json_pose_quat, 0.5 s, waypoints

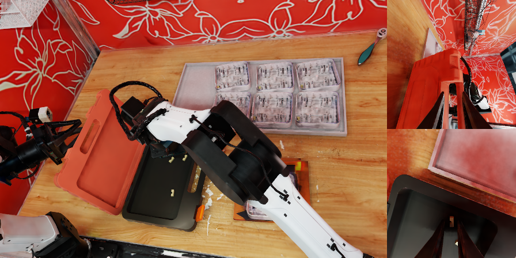R 306 120 19, 32 11 -94, 31 -95 0, 24. L 250 309 195, 70 -71 -13, -1 -19 98, 32. Camera -92 -191 705, 53 32 -79, 19 -95 -26
{"right": {"position": [0.306, 0.120, 0.019], "rotation": [0.027, -0.973, -0.155, -0.169], "gripper": 0.024}, "left": {"position": [0.250, 0.309, 0.195], "rotation": [0.590, 0.715, 0.234, 0.294], "gripper": 0.032}}

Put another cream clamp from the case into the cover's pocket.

{"right": {"position": [0.304, 0.119, 0.018], "rotation": [0.026, -0.974, -0.154, -0.162], "gripper": 0.000}, "left": {"rotation": [0.588, 0.716, 0.233, 0.295]}}
